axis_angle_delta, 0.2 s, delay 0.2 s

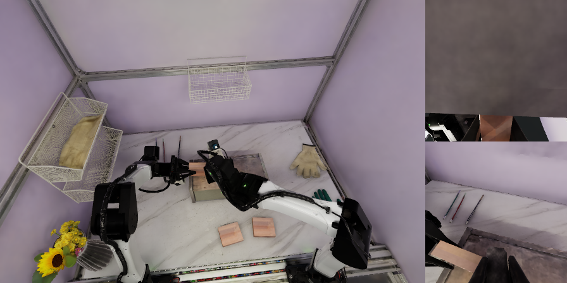R 367 32 252, 86 23 -45, 28 -96 4, 22. L 375 114 181, -6 -100 -3, 100 -6 0, 20. Camera -50 55 882, 63 -4 -78, -8 -100 -2

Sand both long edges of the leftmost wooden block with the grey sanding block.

right position: 0.1 0.8 -0.5; rotation: 0.91 -0.13 -0.39 2.1; gripper: 0.0
left position: -0.1 0.0 -0.4; rotation: 0.76 0.39 0.52 1.8; gripper: 0.0
